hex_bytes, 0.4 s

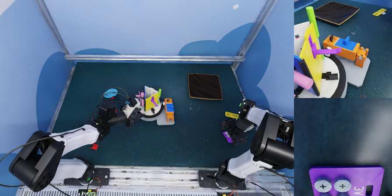R 431 831 329, 0 100 1, 31 1 -95, 80. L -33 702 398, 82 35 45, 48 0 -88, 29. Camera 847, 0 82 57, 100 0 0

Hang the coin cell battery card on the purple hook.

7FE7FC804800800800220800800800800800800ACA
